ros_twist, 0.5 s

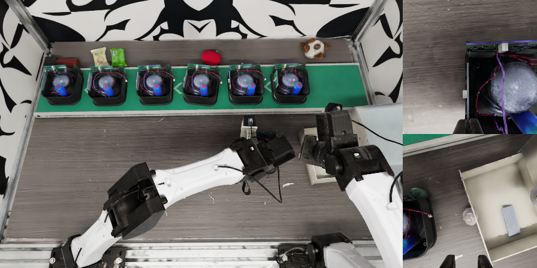R 258 -300 155, 45 -12 -88, -24 -97 0, 17. L 275 -126 69, 48 -2 -88, -7 -100 -2, 1. Camera -17 -20 881, 41 2 -91, -1 -100 -2

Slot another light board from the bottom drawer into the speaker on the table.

right_twist: {linear: {x: 0.000, y: 0.000, z: 0.000}, angular: {x: 0.00, y: 0.00, z: 0.00}}
right_gripper: {position: 0.017}
left_twist: {linear: {x: -0.003, y: 0.001, z: -0.006}, angular: {x: 0.00, y: -0.07, z: 0.01}}
left_gripper: {position: 0.000}
